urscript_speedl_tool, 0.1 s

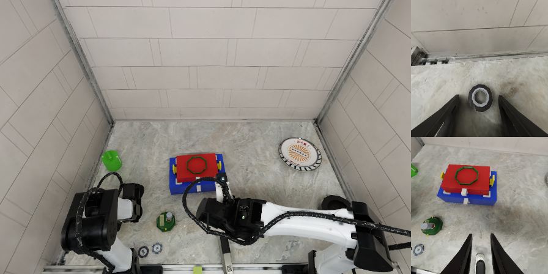R 56 714 325, -13 71 70, 98 0 18, 29. L -401 873 323, -83 56 8, 10 0 100, 67. Camera 886, 1 76 65, 100 -1 0

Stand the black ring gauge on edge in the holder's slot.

speedl(in_tool([0.000, 0.000, 0.000, 0.00, 0.00, 0.00]), a=5) # right
rq_move(176) # right
speedl(in_tool([0.000, 0.000, 0.000, 0.00, 0.00, 0.00]), a=5) # left
rq_move(74) # left
